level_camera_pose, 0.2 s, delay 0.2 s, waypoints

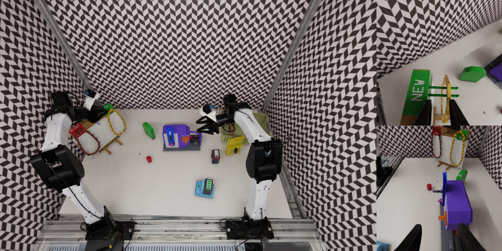R 50 640 515, -92 40 -1, -1 0 100, 48. L -438 624 606, 48 53 70, 83 -3 -55, 21. Camera 878, 0 78 63, 100 0 0
R513660379408540499499500600048 L391656402548553570583497445021

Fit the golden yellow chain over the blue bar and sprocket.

R513660379408540499499501600048 L393653400552551569581498441020
